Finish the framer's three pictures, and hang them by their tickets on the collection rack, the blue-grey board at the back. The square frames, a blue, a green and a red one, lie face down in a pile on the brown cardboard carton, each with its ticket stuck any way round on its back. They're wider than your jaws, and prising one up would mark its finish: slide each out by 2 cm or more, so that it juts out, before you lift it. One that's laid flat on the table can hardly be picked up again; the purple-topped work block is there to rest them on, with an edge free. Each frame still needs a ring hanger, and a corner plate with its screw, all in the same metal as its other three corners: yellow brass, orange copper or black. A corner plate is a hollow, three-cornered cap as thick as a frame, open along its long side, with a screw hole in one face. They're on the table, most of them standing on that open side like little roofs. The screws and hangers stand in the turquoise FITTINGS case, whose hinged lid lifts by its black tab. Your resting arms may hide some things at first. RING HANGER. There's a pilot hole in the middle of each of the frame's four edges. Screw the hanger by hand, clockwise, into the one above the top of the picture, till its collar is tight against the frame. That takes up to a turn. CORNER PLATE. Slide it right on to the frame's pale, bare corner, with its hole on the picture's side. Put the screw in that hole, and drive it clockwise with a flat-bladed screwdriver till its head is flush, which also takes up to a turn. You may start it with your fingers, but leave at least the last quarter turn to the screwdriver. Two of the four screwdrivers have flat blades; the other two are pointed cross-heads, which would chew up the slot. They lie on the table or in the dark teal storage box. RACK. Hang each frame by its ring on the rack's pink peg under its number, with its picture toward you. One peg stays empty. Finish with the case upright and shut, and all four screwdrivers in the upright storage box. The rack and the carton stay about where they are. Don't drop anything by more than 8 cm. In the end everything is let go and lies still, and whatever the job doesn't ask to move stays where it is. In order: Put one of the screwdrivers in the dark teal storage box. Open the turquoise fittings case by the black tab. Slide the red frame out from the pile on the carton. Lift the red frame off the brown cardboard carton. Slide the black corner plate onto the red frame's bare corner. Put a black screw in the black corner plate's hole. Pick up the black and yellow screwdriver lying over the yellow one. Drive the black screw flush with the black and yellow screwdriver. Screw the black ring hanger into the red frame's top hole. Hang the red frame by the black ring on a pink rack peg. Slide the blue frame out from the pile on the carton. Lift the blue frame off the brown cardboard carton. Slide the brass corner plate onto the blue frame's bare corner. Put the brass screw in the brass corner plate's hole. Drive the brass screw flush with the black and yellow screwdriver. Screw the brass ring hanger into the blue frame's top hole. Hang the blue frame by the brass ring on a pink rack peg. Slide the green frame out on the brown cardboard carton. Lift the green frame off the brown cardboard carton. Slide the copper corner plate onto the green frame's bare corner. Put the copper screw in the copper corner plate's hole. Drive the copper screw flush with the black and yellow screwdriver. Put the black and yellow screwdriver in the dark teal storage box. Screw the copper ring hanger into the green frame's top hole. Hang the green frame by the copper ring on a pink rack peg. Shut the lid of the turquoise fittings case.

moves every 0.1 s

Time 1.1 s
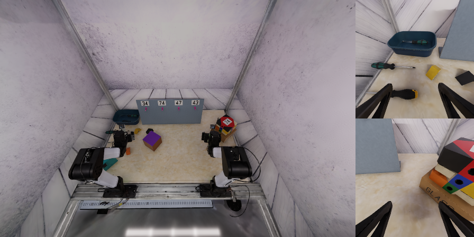C549 R567703386515547587599492487087 L394700386475544587597508524087

L493506504492502506463
L485513507483504513463
L474519511471510522480
L466524511462515528500
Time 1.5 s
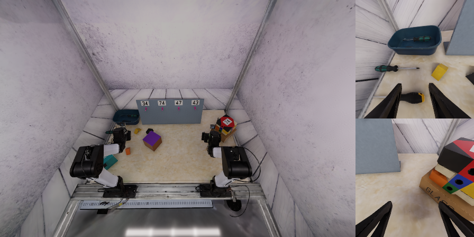C549 R567703386515547587599492487087 L389701390472552581596523518051

L463528505454522529500
L465531498450527528500
L468528493449532524500
L471525491450536520500
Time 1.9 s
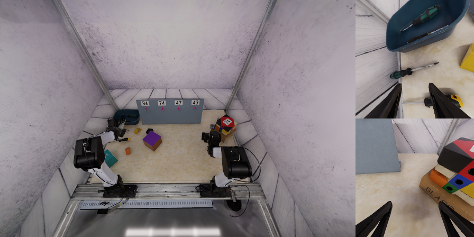C549 R567703386515547587599492487087 L375704396469573562586549484051

L473519492454538515500
L475515493458539511500
L479513493462540507500
L483512493465540503500
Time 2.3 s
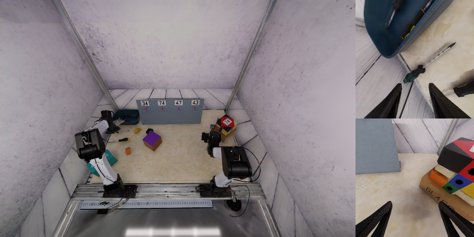C549 R567703386515547587599492487087 L363704401475587543566548442051

L487513490467540499500
L489513488469539497500
L491514485472538495500
L491514482475536493500
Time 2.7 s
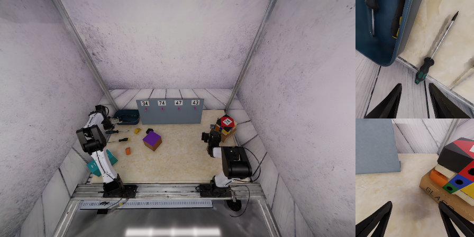C549 R567703386515547587599492487087 L355704405484594529539533414051

L493513480479532492500
L493512480482527492500
L496511482486520493500
L498510486489514494500
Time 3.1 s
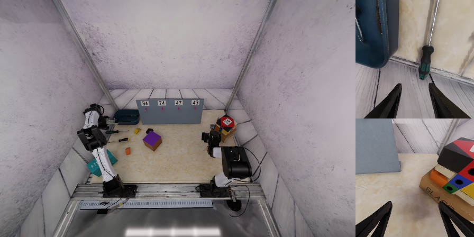C549 R567703386515547587599492487087 L348705405491597522519523405051

L504510486491509494500
L507509487493505494500
L509509487494503494500
L508509489495502494500
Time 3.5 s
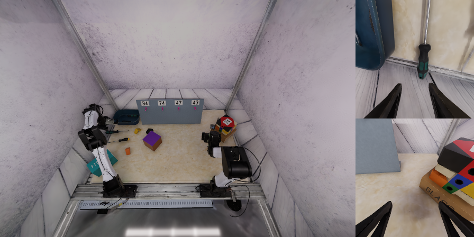C549 R567703386515547587599492487087 L348705405493598520514521403051

L507508490495502494500
L507508489495501495500
L506508491495501496500
L504506494497500497500
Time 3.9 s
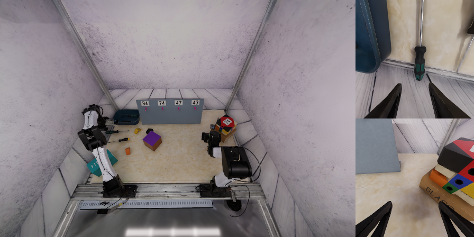C549 R567703386515547587599492487087 L349706403496598517514517403051

L503505496498500498500
L501503499
hold
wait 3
L496511504
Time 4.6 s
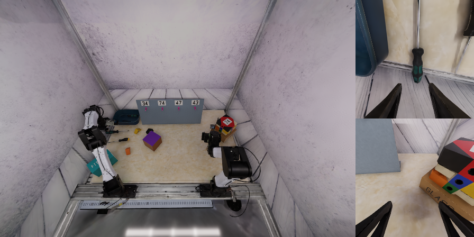C549 R567703386515547587599492487087 L350708402498599516514516402051

L494521506501501501500
L494521507
L494522507
L495517509503501502500
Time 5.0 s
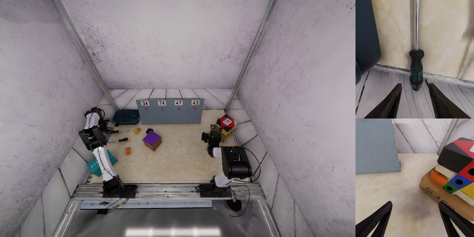C549 R567703386515547587599492487087 L349715402498599514514514402051

L495515509504501502500
L496511507504500502500
L497510506503500501500
L498507505
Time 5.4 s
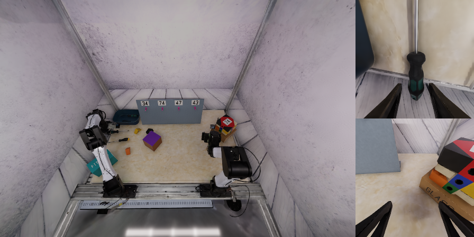C549 R567703386515547587599492487087 L349719403498599515513515402051

L498505505
L499507502501500501500
L499507502
L498505503
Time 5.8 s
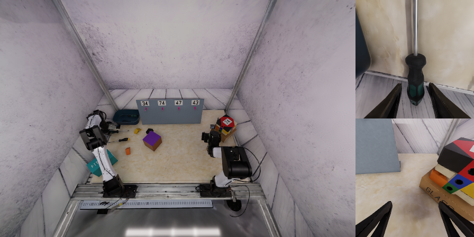C549 R567703386515547587599492487087 L349722402498599515513515402051

L499505502
L499502502
L498500503
L497497504
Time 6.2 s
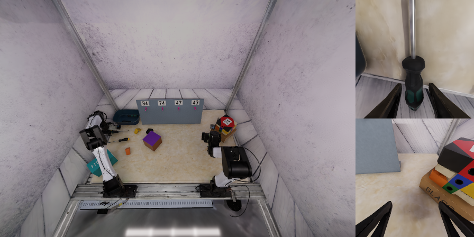C549 R567703386515547587599492487087 L349723402498599515513515402051

L498497504
L498497503
L499498502
L499498501
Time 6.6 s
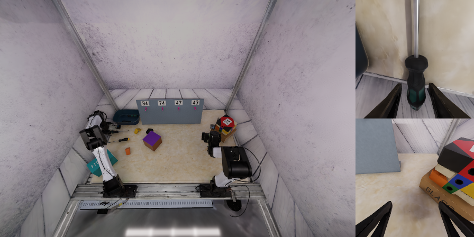C549 R567703386515547587599492487087 L349723403498599516513516402051

hold
L500498500
L500498500
L500498500
L500498500
L500498500
L500498500
L500498500
L500498500
L500498500500500500460
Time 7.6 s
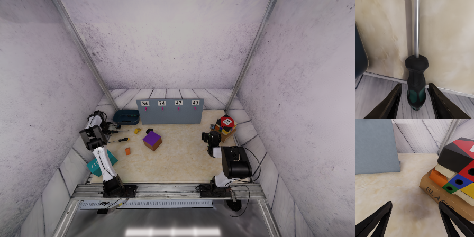C549 R567703386515547587599492487087 L349723403497599516513516402042

L499498499500500500460
L500498500500500500468
L500498500500500500469
L500498500500500499469
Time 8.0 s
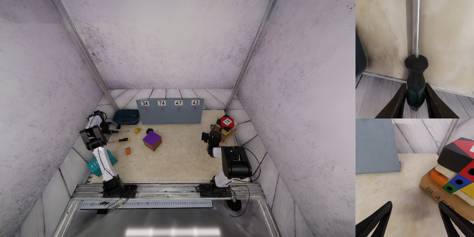C549 R567703386515547587599492487087 L349723403497599516513516402032

hold
L501498501
L500498501
L500498502
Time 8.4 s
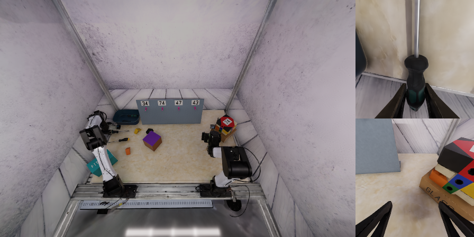C549 R567703386515547587599492487087 L349723402498599515513515402032

L499499502
hold
hold
L501502500
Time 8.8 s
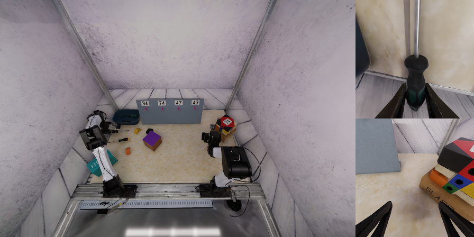C549 R567703386515547587599492487087 L349722403497599516513516402032

L501502500
L500502500
L500502500
L500502500
L500502500
L500503499
L500493499
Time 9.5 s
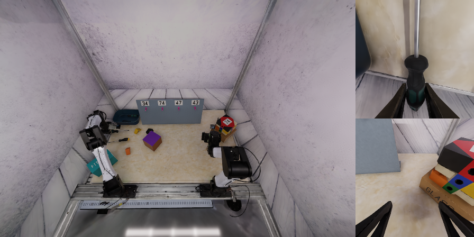C549 R567703386515547587599492487087 L349722403498599516513516402032

L501484498500500501490
L501475498
L502471496
L504458493
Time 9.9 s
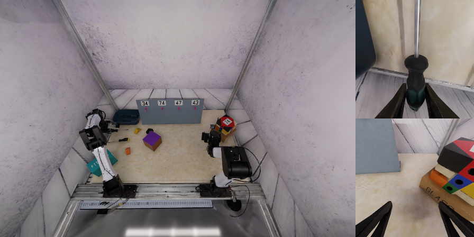C549 R567703386515547587599492487087 L349718403498599515513516402032

L505449490
L502439498505494502490
L497428509510489504490
L497435516513480503490
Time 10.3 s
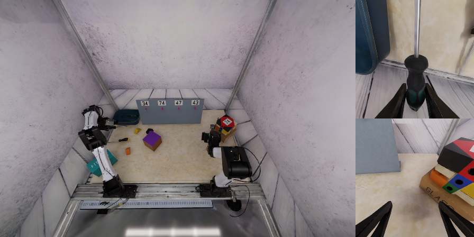C549 R567703386515547587599492487087 L348705404496598520518520404032

L502452516512474501490
L508472515511465495490
L511477520512458493490
L513474528515453491490
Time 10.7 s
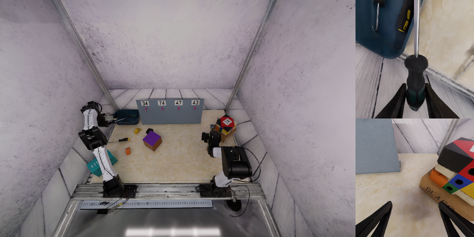C549 R567703386515547587599492487087 L349700408494597525548525416032

L514471533518450490490
L512470535520448489490
L511474535521447487490
L512474535521447485490
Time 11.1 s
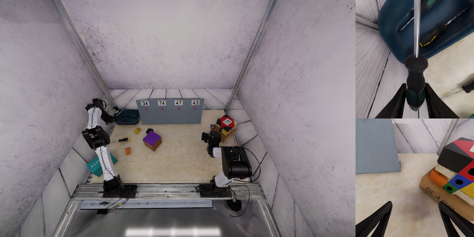C549 R567703386515547587599492487087 L355697416492594533584524451032

L513475535521447483490
L515473535521448481490
L516474536522449480490
L517476536522450478490
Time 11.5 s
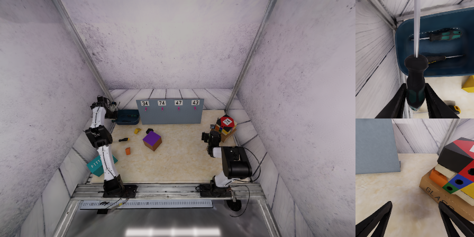C549 R567703386515547587599492487087 L361695423491591540599510499032

L518479537522451477490
L521482535521452474490
L523482535520452472490
L525483534520453471490
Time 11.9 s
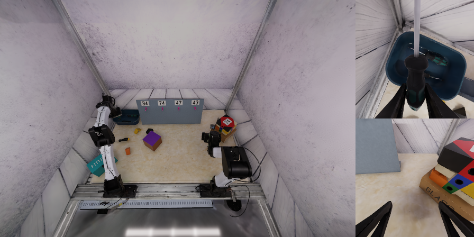C549 R567703386515547587599492487087 L368695430493588548589484543032

L525484535519454470490
L526488534518455468490
L526490533517455467490
L526495531515457467490
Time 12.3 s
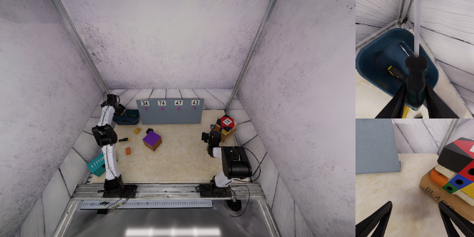C549 R567703386515547587599492487087 L377693437496583556555455570032

L527500529513458467490
L526503526510463471490
L524505524509468474490
L518505520507477482490
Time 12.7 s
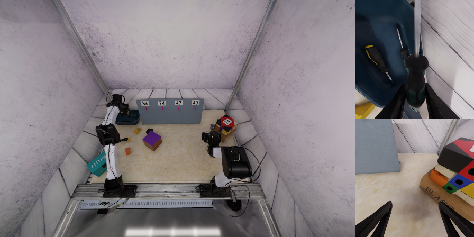C549 R567703386515547587599492487087 L387695442500580559514441580032

L513501517507483488490
L506499513506489494490
L502499511505493497490
L500498509505495500490
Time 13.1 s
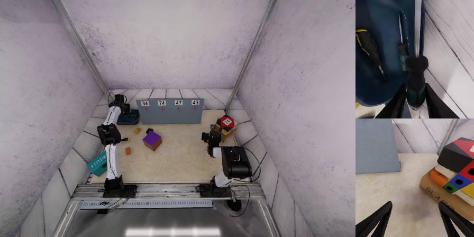C549 R567703386515547587599492487087 L389696443502579561500439579032

L500498509504497501490
L499498509504498502490
L500496509504498502490
L499496508504498503490
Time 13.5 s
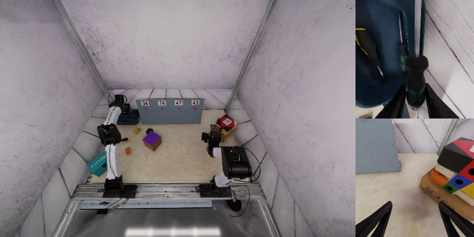C549 R567703386515547587599492487087 L389696444501579562499438579032

L499496507504499502490
L499498505502499502490
L498500501
L498502499
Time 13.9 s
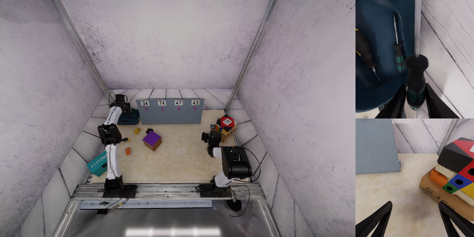C549 R567703386515547587599492487087 L389695446499577564499436577032

hold
hold
hold
hold
L500512498496500499490
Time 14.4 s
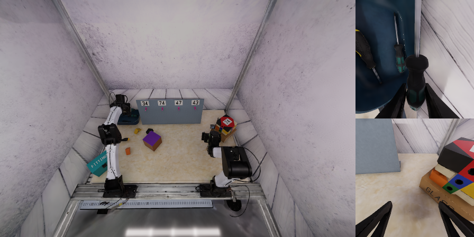C549 R567703386515547587599492487087 L389696446499577564499436577032

L500524498493500499490
L500531499493500499490
L500535498493500499490
L501533497494500499490
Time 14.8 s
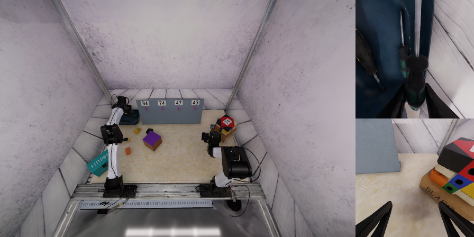C549 R567703386515547587599492487087 L389705447499580559499441580032

L500529498496500499490
L501527497497500499490
L501528496496500499490
L500521496
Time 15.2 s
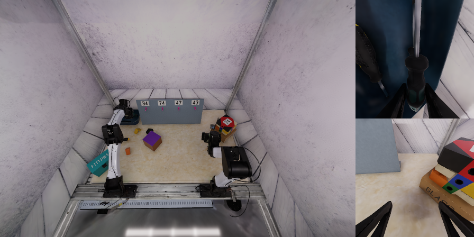C549 R567703386515547587599492487087 L389713445500583556499444583032

L500511499
L500504499500500500514
L500502499500500500511
L500503499500500500509
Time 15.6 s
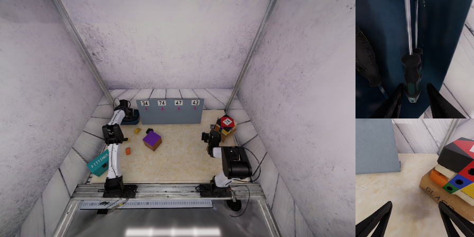C549 R567703386515547587599492487087 L389714446500583556499444583043

L500502498
L500501498
L500498499
L500495500
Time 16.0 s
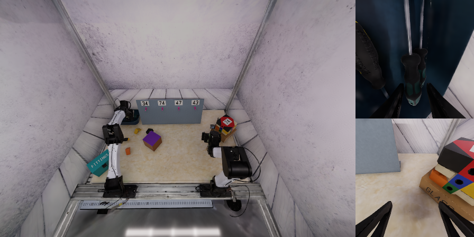C549 R567703386515547587599492487087 L390716445500584554498446584043

L500493501
L500493501
L500493501
L500494501
L500494501
L500494501
L500494501
L500494501
L500494501
L500494501
L500494501
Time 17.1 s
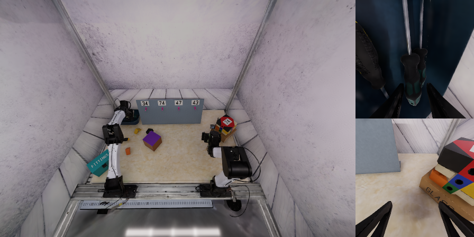C549 R567703386515547587599492487087 L389716445500584555498445584043

L500495501
L500497500
hold
hold
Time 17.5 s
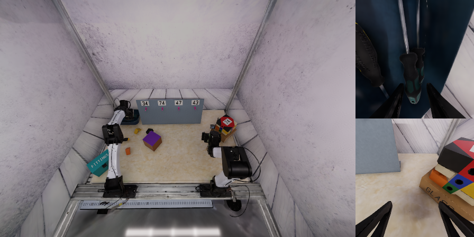C549 R567703386515547587599492487087 L389715445500583555499445583042

hold
hold
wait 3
L500492500501500500500
L500482500502501500500
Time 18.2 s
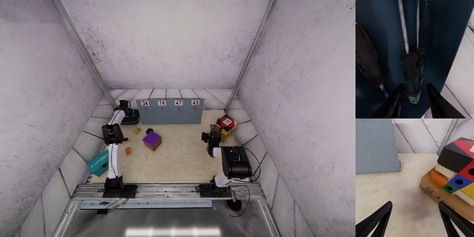C549 R567703386515547587599492487087 L389714445500583556499444583042

L500473499503501500500
L500467499504500500500
L500459497504501501500
L501457495503501501500
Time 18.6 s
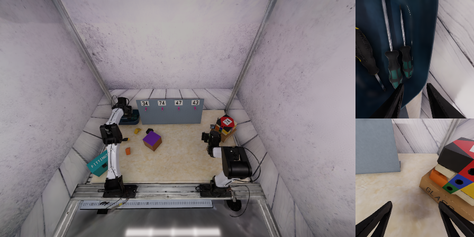C549 R567703386515547587599492487087 L389703446499579561499439579042

L496459490502502503500
L492460487501504505500
L485467476498506508500
L480474467494507511500
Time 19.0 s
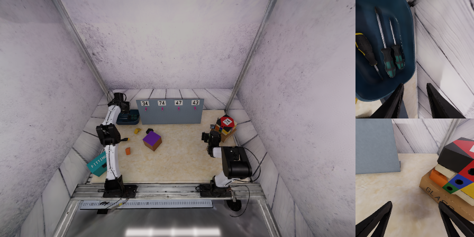C549 R567703386515547587599492487087 L389688443498576565504435576042

L470477449491508514500
L463475436489508516500
L463475424487509517500
L465471421488510517500
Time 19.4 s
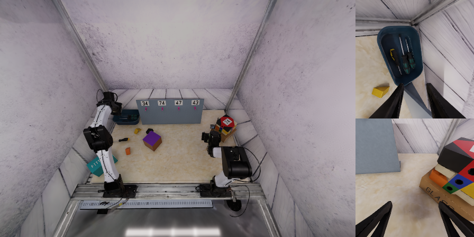C549 R567703386515547587599492487087 L378676424491579560517442580042

L473477417488512517500
L478486413486513516500
L484497410484513516500
L487502410483513515500
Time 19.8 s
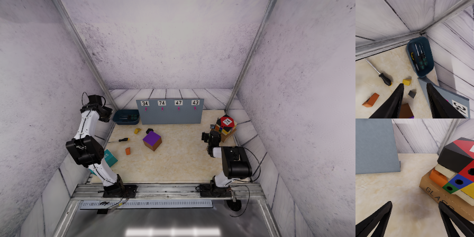C549 R567703386515547587599492487087 L372666396483582555533452581042

L492509409483513514500
L495513409482513513500
L500520409482514512500
L504524410481514512500
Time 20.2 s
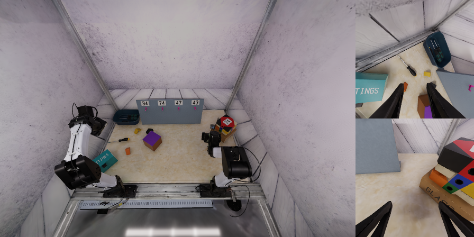C549 R567703386515547587599492487087 L371665367477584548546466582042

L509532412481514511500
L511537414480514510500
L514544417480514509500
L516548420479514508500
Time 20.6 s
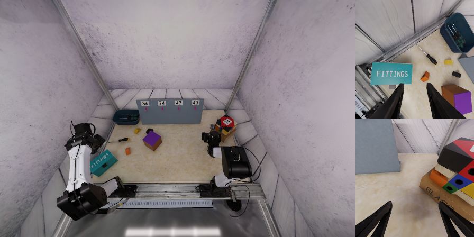C549 R567703386515547587599492487087 L375674339471587540558483580042

L517549430481513506500
L516547439482511504500
L512539455485508502500
L510533467487506500500
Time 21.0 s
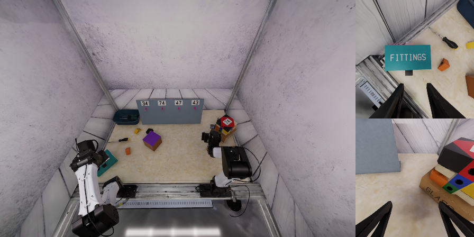C549 R567703386515547587599492487087 L379686321467588534565495576042

L506521481490505499500
L503515489491503498500
L502509493493502497500
L502508494494501497500
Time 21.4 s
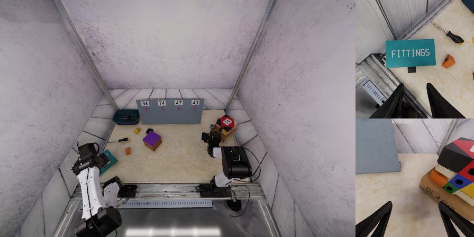C549 R567703386515547587599492487087 L380688319467588533567498575042

L502508495494501497500
L502508495494501497500
L502508495494501497500
L502506496495501497500
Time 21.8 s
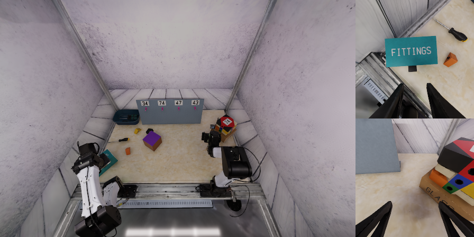C549 R567703386515547587599492487087 L380689318468590529567499574042

L501503498498500498500
hold
hold
hold
